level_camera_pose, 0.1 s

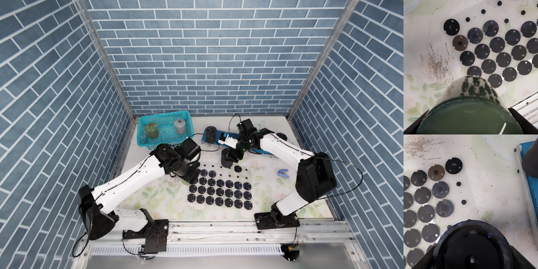R 138 745 468, -51 85 15, 39 7 92, 69. L -69 682 331, 16 95 26, 85 0 -52, 78. Camera 883, -1 78 63, 100 1 0
R534686367449585515539507592069 L483670333516595526585500448078

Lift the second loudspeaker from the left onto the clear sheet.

R532680363446580526545502589057 L483670333516595526585500447066
